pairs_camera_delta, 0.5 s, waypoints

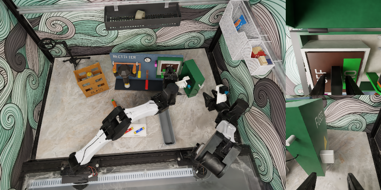R 355 -10 933, -34 -69 65, 94 -26 21, 47. L 147 -135 960, 5 -89 46, 0 46 89, 34. Camera 992, -1 -46 -89

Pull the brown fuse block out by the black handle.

R: position x=+1 y=+0 z=+0 rotation rx=-0.1 ry=+0.0 rz=-0.3 grip=-1 | L: position x=+1 y=+0 z=+0 rotation rx=-0.1 ry=+0.4 rz=+0.6 grip=-34
